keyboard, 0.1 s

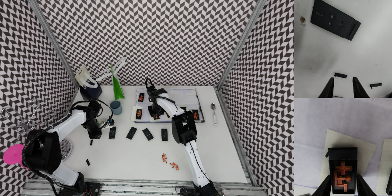R 45 851 554, -3 99 10, 97 0 26, 38. L -309 813 393, -1 100 0, 44 0 -90, 32. Camera 881, -1 77 64, 100 2 0

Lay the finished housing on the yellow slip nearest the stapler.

R> x1
